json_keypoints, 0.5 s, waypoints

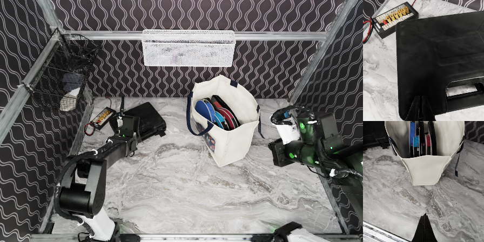R 225 -222 332, 61 22 -76, 34 -94 0, 0. L 426 304 90, 64 29 -71, 39 -92 -2, 6. Camera -119 61 888, 62 -1 -78, 0 -100 1
{"right": {"points": [151.3, -248.4, 423.4, 221.4, -212.4, 332.3, 228.3, -231.2, 332.4]}, "left": {"points": [349.1, 268.7, 175.5, 431.0, 291.8, 90.0, 421.0, 315.3, 90.5]}}

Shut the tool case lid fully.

{"right": {"points": [151.3, -248.4, 423.4, 221.4, -212.2, 332.4, 228.4, -231.5, 332.4]}, "left": {"points": [324.4, 250.4, 162.5, 426.4, 262.9, 92.3, 397.6, 321.8, 91.6]}}
